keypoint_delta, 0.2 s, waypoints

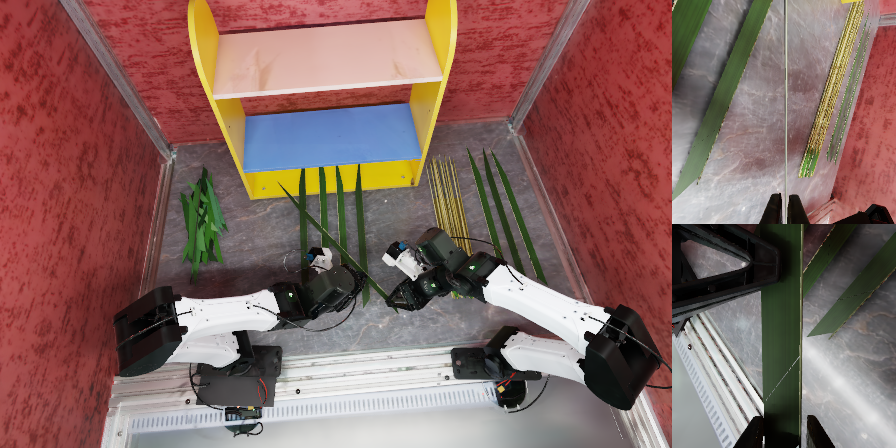R 114 867 275, -66 74 -8, 57 57 60, 21. L 40 859 326, 60 59 54, 49 -80 34, 2. Camera 968, -2 88 48, 100 2 0

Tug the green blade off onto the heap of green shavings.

R499500500511511511488488487 L491492491497504498502497501
